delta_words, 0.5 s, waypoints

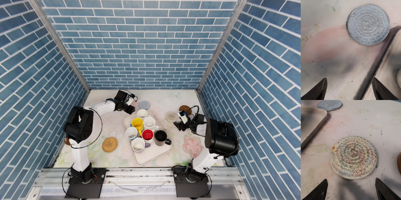R 229 770 418, -55 56 62, 75 2 66, 73. L -162 743 521, 31 85 43, 82 -1 -58, 73. Camera 801, 1 77 64, 100 -1 0

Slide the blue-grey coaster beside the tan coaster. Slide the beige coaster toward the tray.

R right 0 tipaway 0 open 1 L right 108 up 4 away 90 tipaway 13 cw 14 tipright 11
